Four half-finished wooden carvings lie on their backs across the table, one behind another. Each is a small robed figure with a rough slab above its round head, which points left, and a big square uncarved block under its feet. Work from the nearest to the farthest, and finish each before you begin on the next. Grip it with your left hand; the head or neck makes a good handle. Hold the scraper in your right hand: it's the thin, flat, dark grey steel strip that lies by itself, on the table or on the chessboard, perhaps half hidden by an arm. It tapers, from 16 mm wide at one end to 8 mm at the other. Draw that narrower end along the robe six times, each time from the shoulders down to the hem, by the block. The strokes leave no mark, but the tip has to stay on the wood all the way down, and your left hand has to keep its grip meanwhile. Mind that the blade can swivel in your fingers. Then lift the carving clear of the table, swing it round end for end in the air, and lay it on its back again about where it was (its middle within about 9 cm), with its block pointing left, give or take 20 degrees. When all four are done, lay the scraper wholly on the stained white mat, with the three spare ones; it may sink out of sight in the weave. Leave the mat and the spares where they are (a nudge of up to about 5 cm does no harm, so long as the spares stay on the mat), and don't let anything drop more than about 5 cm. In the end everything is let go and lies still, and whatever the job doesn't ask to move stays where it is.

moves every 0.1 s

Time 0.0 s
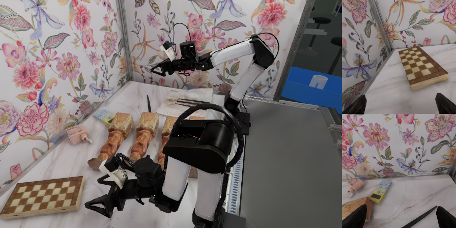C536 R474599486405517527530511595095 L441633336401513498501522598096

R494502503497501497460 L498500510503503499460
R488505506493503494460 L496499520506507498460
R479508510489505490462 L493497534511511497462
R475508513486506489482 L490493544515514496481
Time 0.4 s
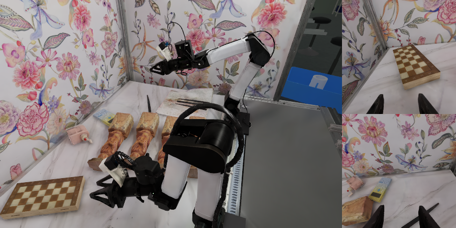C536 R470601487407525528532514594043 L440634341401516504507518598044

R482507511488506491491 L491491537514512498490
R485512511487507489500 L494492539514512496500
R485515513485509487500 L496494541515513494500
R485512513487508489500 L496493539514513495500
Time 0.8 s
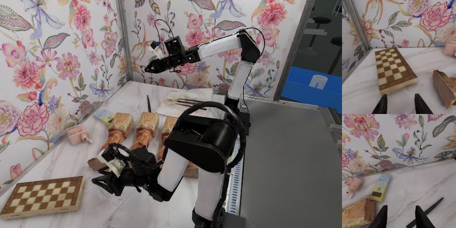C536 R462603490412538528538522590039 L438633352404520518519505598039

R486516515486510488500 L498490541515513494500
R489520515485511486500 L500490544516514493500
R490518514487510487500 L501490540514512494500
R491520514487511487500 L503488541515513493500
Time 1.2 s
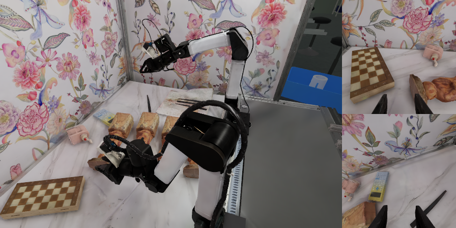C536 R457608494419551528547528583039 L438632363408523532531490595039

R493523514487512485500 L505488542515513491500
R494520513489511487500 L504488538513512492500
R496523513488512486500 L507485541514512491500
R499526513488513485500 L509485542515513489500
